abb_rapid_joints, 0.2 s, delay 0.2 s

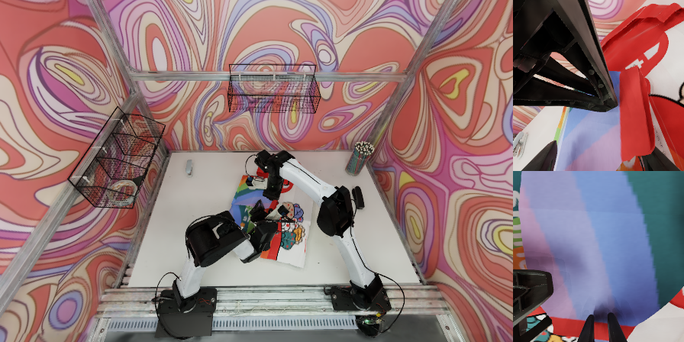R joints 39 137 132 -81 -2 -33, 370 -7 103, 3 4 -100, 95 -32 2, 10. L joints -58 116 38 62 -50 32, 337 22 86, 98 -10 -18, -20 -70 -69, 64. Camera -126 66 878, 64 -1 -77, -1 -100 0
T_ROB_R: MoveAbsJ [38.6,137.2,131.5,-81.4,-1.5,-33.1], vmax, fine, tool0;
T_ROB_R: g_MoveTo 9.8;
T_ROB_L: MoveAbsJ [-58.2,115.9,37.9,61.9,-49.8,32.1], vmax, fine, tool0;
T_ROB_L: g_MoveTo 64.4;

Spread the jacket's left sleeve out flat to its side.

T_ROB_R: g_MoveTo 5.9;
T_ROB_L: MoveAbsJ [-57.4,115.7,38.0,61.0,-49.1,33.1], vmax, fine, tool0;
T_ROB_L: g_MoveTo 44.4;
